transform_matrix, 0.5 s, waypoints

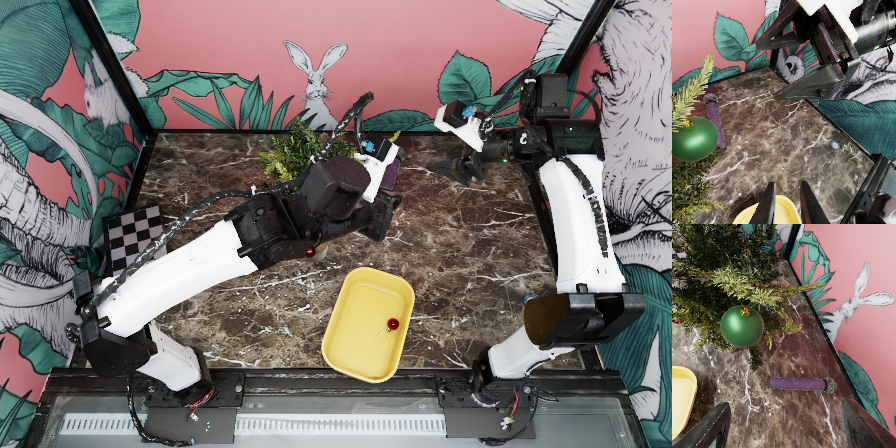R 357 -175 366, 43 74 -53, 90 -30 31, 79. L 231 -74 382, 58 -69 -43, -66 -71 25, 18. Camera -162 28 924, 53 -2 -85, 0 -100 2
right matrix: -0.066 0.903 0.425 0.357 0.607 -0.302 0.735 -0.175 0.792 0.307 -0.528 0.366; gripper: 0.079
left matrix: 0.476 -0.661 0.580 0.231 -0.141 -0.709 -0.691 -0.074 0.868 0.247 -0.430 0.382; gripper: 0.018

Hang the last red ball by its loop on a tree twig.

right matrix: -0.063 0.906 0.419 0.355 0.607 -0.298 0.737 -0.173 0.792 0.300 -0.531 0.365; gripper: 0.080
left matrix: 0.431 -0.817 0.384 0.199 -0.417 -0.557 -0.718 -0.087 0.800 0.149 -0.581 0.322; gripper: 0.025
